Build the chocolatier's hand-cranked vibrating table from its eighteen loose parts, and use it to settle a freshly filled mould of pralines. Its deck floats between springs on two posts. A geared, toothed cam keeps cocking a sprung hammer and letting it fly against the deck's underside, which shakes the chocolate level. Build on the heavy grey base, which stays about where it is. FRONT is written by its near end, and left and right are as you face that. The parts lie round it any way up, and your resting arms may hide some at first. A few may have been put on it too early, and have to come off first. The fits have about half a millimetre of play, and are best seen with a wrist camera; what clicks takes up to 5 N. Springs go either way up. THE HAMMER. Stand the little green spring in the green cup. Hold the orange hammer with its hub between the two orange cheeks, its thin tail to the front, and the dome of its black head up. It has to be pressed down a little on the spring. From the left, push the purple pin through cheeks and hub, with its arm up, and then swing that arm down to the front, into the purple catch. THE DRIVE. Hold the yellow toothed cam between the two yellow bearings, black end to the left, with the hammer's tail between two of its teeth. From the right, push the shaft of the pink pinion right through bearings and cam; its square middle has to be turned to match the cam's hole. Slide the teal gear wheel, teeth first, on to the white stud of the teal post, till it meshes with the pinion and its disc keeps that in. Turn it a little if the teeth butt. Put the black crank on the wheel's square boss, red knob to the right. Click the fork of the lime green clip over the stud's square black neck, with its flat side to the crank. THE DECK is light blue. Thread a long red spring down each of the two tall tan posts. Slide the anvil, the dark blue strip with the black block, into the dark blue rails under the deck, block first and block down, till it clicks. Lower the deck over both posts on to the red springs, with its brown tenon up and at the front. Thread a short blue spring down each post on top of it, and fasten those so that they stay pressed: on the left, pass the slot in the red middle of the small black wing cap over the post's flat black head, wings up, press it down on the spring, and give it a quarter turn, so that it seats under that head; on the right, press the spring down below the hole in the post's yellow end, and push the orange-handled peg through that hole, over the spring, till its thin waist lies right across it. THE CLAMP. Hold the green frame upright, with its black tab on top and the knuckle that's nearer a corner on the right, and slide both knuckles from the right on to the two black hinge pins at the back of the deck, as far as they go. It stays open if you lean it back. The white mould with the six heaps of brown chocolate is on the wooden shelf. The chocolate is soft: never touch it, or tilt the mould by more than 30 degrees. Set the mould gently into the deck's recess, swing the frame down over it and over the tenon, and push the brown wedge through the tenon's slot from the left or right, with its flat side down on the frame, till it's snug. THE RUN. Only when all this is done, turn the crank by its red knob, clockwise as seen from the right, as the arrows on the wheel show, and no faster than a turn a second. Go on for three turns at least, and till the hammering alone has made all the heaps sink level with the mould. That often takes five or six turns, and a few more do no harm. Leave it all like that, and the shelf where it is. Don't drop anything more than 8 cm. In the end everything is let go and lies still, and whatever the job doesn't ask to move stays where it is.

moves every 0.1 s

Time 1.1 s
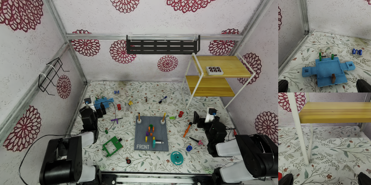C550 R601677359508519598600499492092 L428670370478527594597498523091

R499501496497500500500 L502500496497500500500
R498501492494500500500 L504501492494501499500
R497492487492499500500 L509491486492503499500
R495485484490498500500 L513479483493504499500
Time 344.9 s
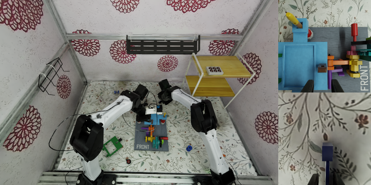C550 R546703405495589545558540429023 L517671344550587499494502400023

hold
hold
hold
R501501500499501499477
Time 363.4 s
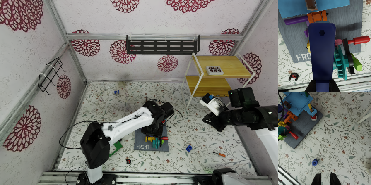C550 R579637325469585542580500560016 L518673320503600502597497477015

L500521501494496502490
L496519499494496503490
L495520498494496504490
L492519497494497504490
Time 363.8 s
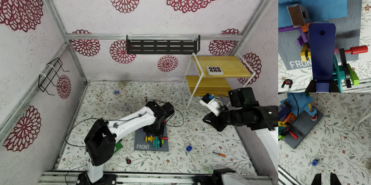C550 R579637325469585542580500560016 L521677323505600501598496480015

L490517495494497505490
L488516494494498505490
L487515494495498506490
L486515493495498506490
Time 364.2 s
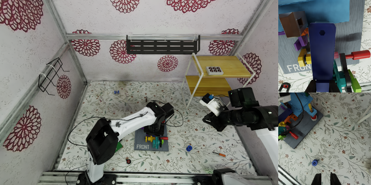C550 R579637325469585542580500560016 L521680323505600500598495481015

L486515492495498506490
L485515491494498506490
L484516490494499507490
L484515490494499507490
L483515490494499507490
L484515490494499507490
L484515490494499507490
L484515490494499507490
L484515490494499507490
L484515490494499507490
L484515490494499507490
L492504494497499504490
L499493499500500500490
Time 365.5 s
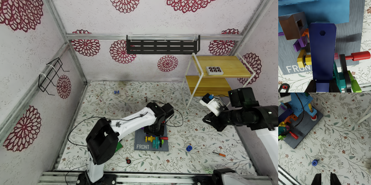C550 R579637325469585542580500560016 L522680323505600500598495481015

L499493499
L498494498
L496496496
L494498495498500503490
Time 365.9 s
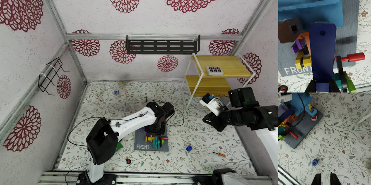C550 R579637325469585542580500560016 L523679324507600502598493481015

L493498495498500503490
L493498495498500503490
L493498495498500503490
L494498496498500503490
